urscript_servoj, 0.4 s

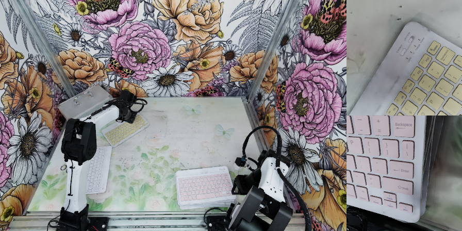R joints -37 67 42 -80 -15 -44, 108 -334 86, -4 34 -94, 8 -94 -34, 40. L joints -16 130 104 -35 -11 7, 539 186 59, 51 6 -86, -29 -93 -24, 41. Camera -147 -66 877, 65 0 -76, -1 -100 0
servoj([-0.6434, 1.1665, 0.7381, -1.3905, -0.2533, -0.7706]) # right
rq_move(147) # right
servoj([-0.2724, 2.2704, 1.8106, -0.6036, -0.1980, 0.1281]) # left
rq_move(142) # left

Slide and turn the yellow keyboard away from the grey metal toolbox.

servoj([-0.2750, 2.3341, 1.7329, -0.5343, -0.1901, 0.1314]) # left
rq_move(145) # left
